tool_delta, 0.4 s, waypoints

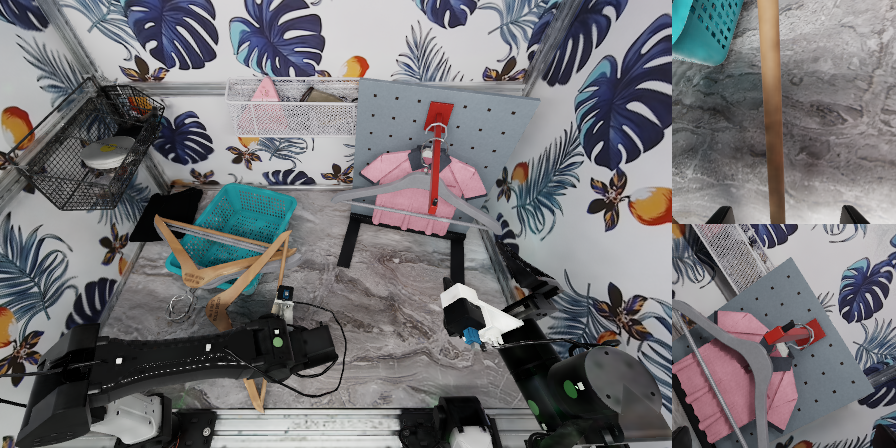R 202 374 220, -25 -2 97, 55 -83 12, 93. L -135 683 235, -21 80 57, 97 26 -1, 53. Camera 798, 0 78 63, 100 0 0

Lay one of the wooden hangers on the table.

R500500500 L498494536498500499501
